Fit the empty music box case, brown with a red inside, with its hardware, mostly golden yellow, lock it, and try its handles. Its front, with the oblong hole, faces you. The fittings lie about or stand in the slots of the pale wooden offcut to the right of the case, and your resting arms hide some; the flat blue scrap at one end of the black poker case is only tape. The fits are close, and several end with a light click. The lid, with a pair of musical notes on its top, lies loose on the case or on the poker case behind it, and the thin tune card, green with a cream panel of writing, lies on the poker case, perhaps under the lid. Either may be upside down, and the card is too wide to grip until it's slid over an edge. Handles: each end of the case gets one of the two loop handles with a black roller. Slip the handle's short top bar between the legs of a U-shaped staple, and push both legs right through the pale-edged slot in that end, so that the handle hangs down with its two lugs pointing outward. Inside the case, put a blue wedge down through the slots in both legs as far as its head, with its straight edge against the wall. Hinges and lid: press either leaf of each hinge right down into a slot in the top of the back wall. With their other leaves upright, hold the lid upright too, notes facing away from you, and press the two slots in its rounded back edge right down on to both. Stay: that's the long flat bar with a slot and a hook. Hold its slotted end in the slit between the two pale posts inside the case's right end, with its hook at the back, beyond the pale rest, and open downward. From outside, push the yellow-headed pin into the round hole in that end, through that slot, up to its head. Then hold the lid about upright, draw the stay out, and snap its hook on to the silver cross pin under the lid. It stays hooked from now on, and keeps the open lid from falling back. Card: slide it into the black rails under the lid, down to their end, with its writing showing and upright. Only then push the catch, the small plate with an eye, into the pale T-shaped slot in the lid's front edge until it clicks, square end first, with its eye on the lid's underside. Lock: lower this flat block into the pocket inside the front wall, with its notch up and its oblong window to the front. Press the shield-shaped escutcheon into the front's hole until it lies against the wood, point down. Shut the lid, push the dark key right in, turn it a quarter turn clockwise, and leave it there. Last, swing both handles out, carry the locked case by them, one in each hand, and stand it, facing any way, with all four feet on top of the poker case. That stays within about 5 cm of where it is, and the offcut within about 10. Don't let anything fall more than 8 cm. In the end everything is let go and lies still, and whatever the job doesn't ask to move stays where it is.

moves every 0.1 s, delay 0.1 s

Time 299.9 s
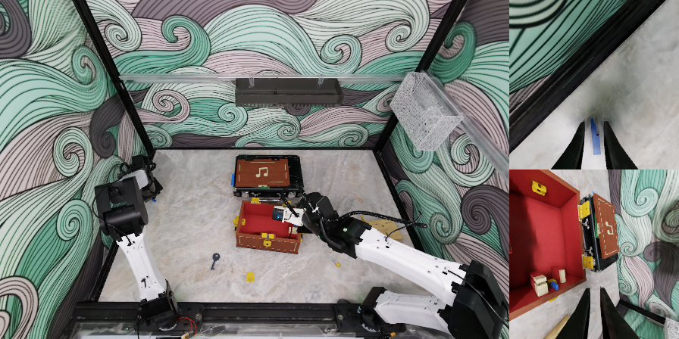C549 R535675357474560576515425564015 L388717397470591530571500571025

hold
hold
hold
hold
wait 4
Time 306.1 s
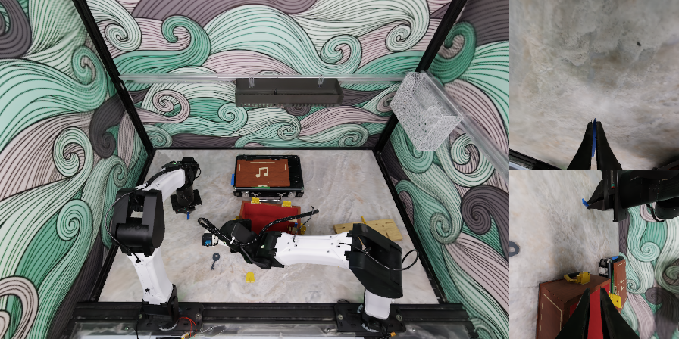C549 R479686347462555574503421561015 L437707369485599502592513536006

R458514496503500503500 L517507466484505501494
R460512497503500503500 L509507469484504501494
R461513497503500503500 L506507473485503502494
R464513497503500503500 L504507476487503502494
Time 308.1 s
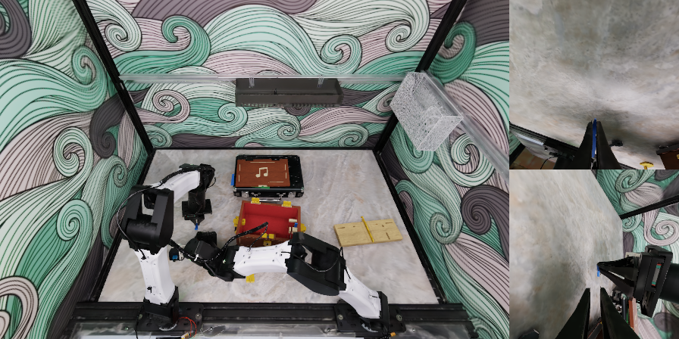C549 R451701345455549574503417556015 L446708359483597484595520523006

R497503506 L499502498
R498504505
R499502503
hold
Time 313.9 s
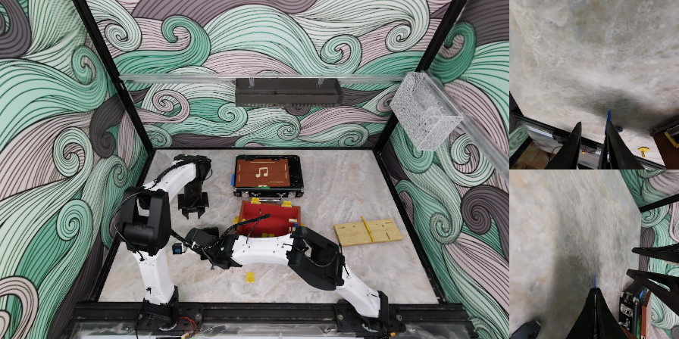C549 R455702346459566563496430571003 L444699360483597484595520522034

R561452488474503496498
R566465492473503493498
R563477498473503493498
R556478501475502494498
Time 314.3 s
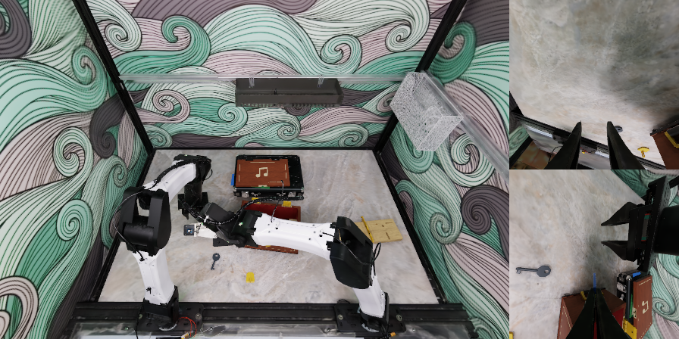C549 R470685346461578549500447585003 L444699360483597484595520522034

R544476501479501497498
R540475504479501499498
R539475506478502500498
R532479503481501501498
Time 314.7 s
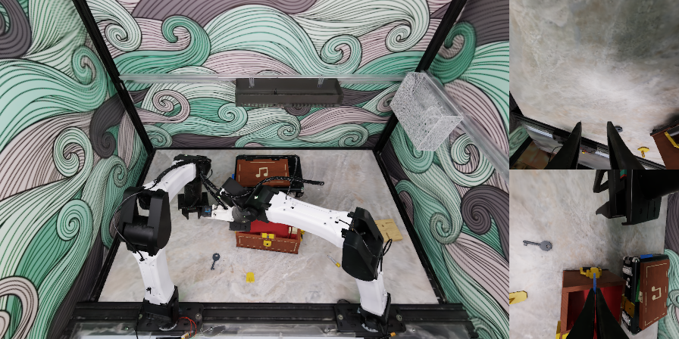C549 R483681352467588534504466594003 L444699360483597484595520522034

R529489503480501500498
R526503500477501499498
R518506496481499499498
R515514494481500499498
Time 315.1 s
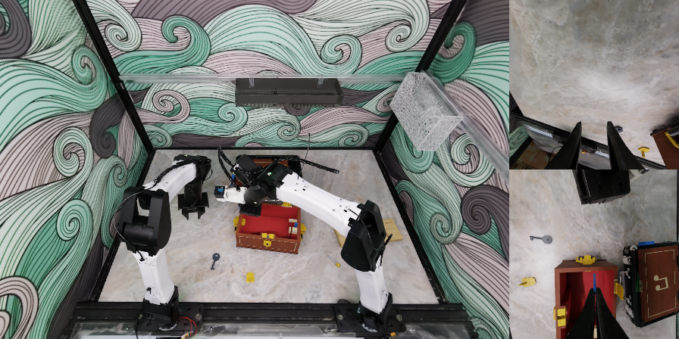C549 R491677358465591522512481598003 L444699360483597484595520522034

R512516491482500499498
R507511491486499500498
R502509491490498500498
R499506491493498500498
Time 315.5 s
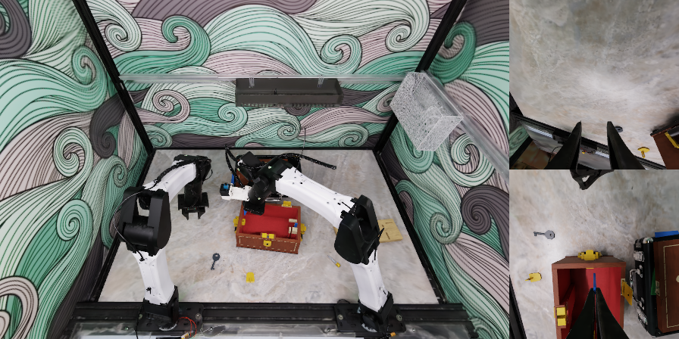C549 R494682359467594510514494599003 L444699360483597484595520522034

R499503491495498500498
R498504492496498500498
R498504493497498501498
R498505494497498501498
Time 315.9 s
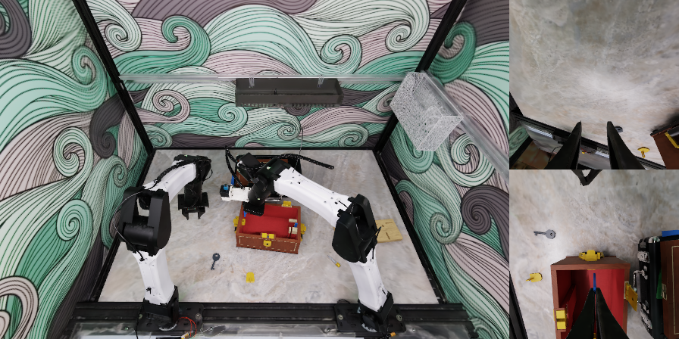C549 R493684359467594508513496599003 L444699360483597484595520522034

R498508494497499501498
R498511493496499500498
R498512493496499500498
R498508493496498500498
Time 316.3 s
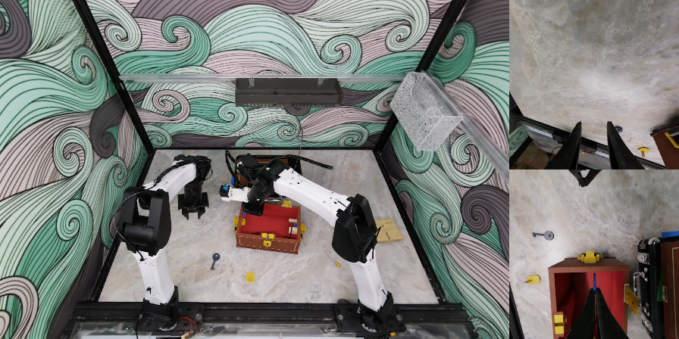C549 R493686359466594508514496599003 L444699360483597484595520522034

R499506492496498500498
R500504491496498500498
R500503491497498500498
R500502491497498500498
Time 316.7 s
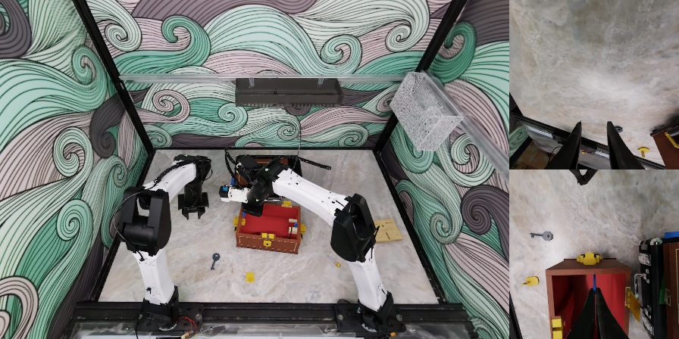C549 R492687360466594508514496599003 L444699360483597484595520522034

R500503491496498500498
R500502492497498500498
R501501493497499499498
R502501494
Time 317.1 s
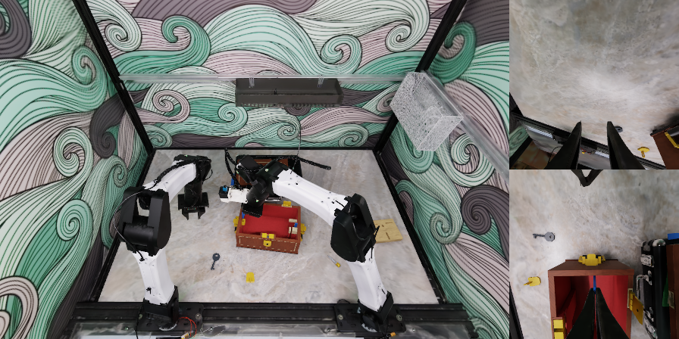C549 R492687359465594506513498599003 L444699360483597484595520522034

R502501496
R502500499
hold
hold
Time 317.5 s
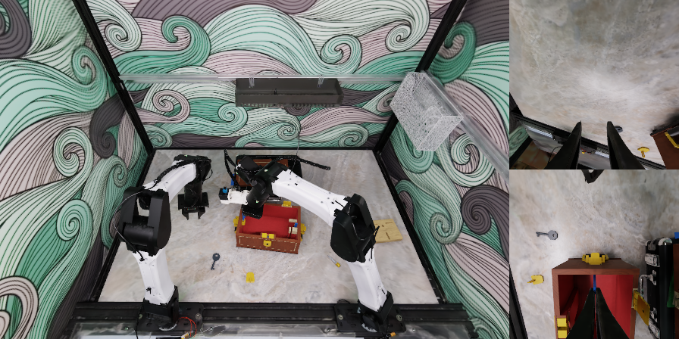C549 R492688357466594504513500599003 L444699360483597484595520522034

hold
R499499502
R499499502
R499498502
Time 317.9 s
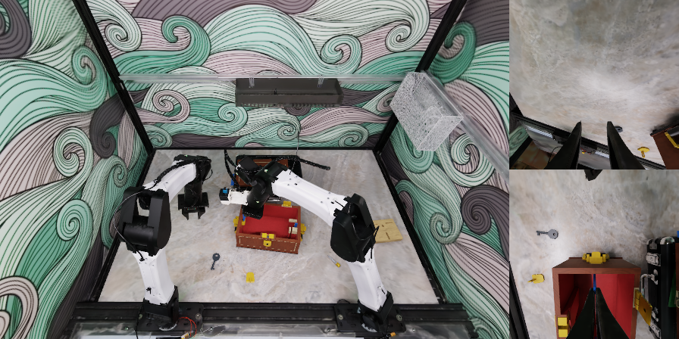C549 R493688357467594504513500599003 L444699360483597484595520522034

R499498502
R499498502
hold
hold
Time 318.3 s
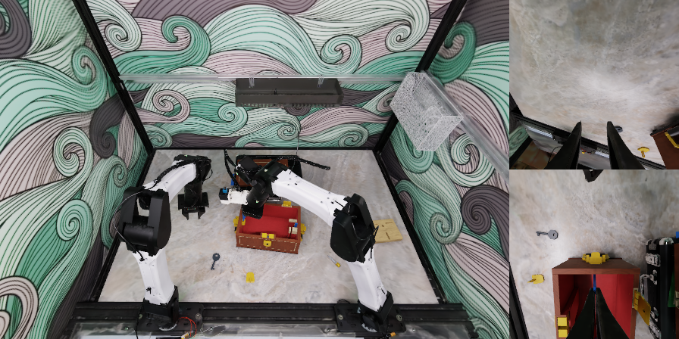C549 R492688357467594504513500599003 L444699360483597484595520522034

hold
R498499502
R496498503
R497501502
R499505500
R499505500
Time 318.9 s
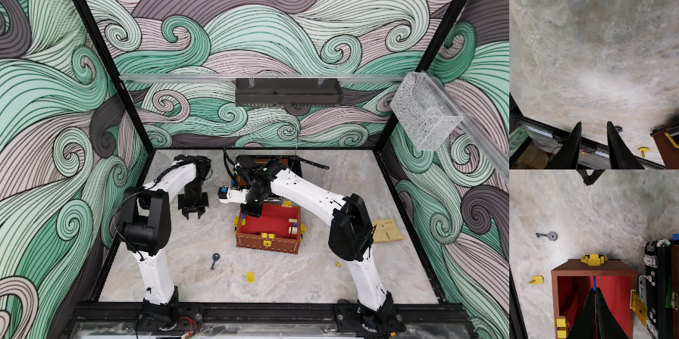C549 R491687358467594504513500599003 L444699360483597484595520522034

R499505500
R499505500
R500505500
R500504500
R499503500
hold
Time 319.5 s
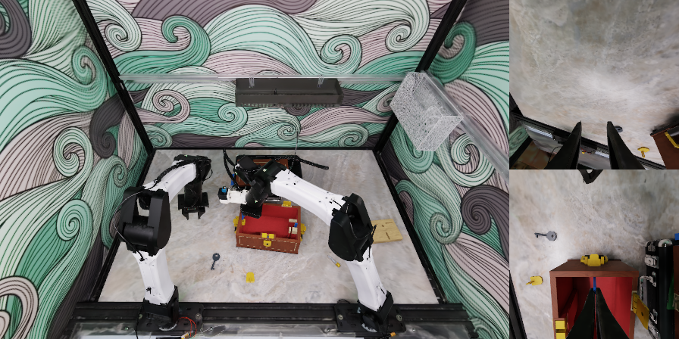C549 R491688358467594504513500599003 L444699360483597484595520522034

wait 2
R500502500
R500504500
R500505500
R499504500
R500503500
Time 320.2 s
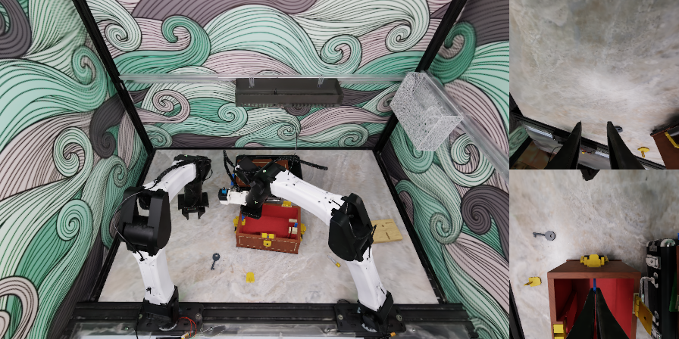C549 R491690358467594504513500599003 L444699360483597484595520522034

R500504499
R499505499
R499505500
R500502500
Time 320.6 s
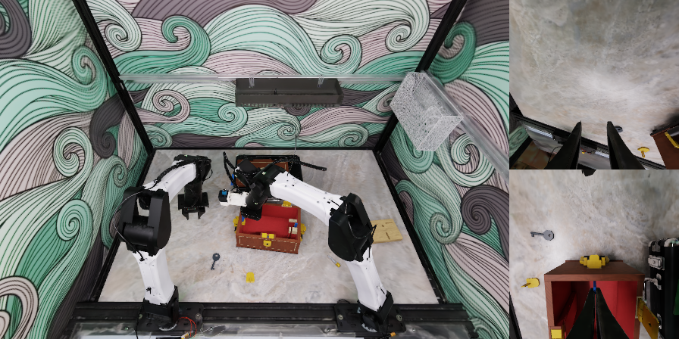C549 R491691358467594504513500599003 L444699360483597484595520522034

hold
hold
hold
hold
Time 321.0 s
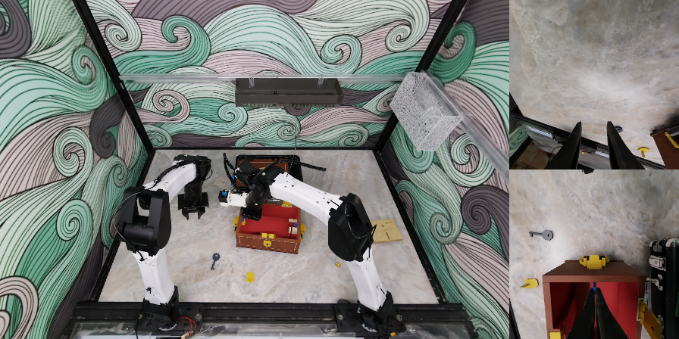C549 R491692358467594504513500599003 L444699360483597484595520522034

R500502501
R501505502500500501498
R501505502
R501506501
R501505501500501502498
R501504501
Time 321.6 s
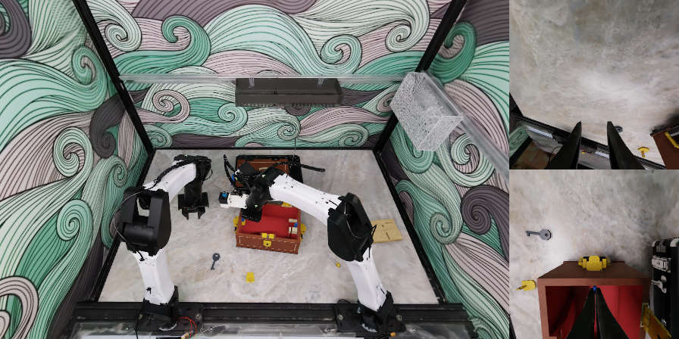C549 R491695358467594504513500599003 L444699360483597484595520522034

R501502501
R501502501
R501502502
R501502501
